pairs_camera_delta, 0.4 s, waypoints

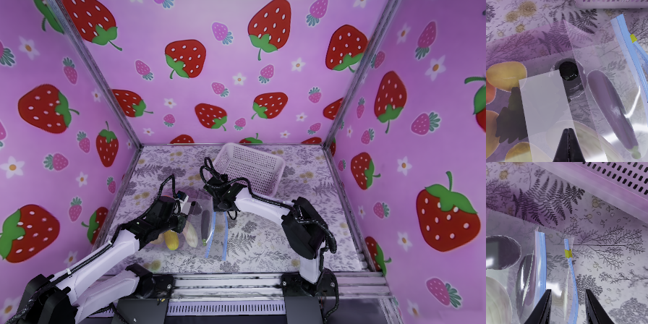R -84 183 867, -20 27 94, 98 -3 21, 34. L -251 230 842, 23 7 97, 93 29 -25, 0. Camera 900, 0 -63 -78

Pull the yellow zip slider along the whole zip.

R: position x=-6 y=-2 z=+8 rotation rx=+0.8 ry=+1.1 rz=+0.8 grip=-1 | L: position x=-2 y=+7 z=+1 rotation rx=-1.5 ry=-0.4 rz=+0.4
